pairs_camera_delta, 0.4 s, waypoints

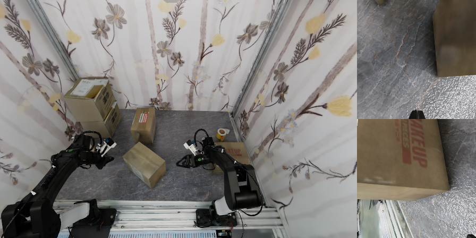R 17 249 797, -91 30 27, 35 26 90, 89. L -373 223 801, 42 27 87, 76 43 -50, 0. Camera 883, 3 -67 -75

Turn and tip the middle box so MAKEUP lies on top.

R: position x=-55 y=+45 z=-25 rotation rx=-0.6 ry=-4.5 rz=+1.6 grip=+1 | L: position x=+40 y=-36 z=+27 rotation rx=-14.6 ry=+19.1 rz=+0.5
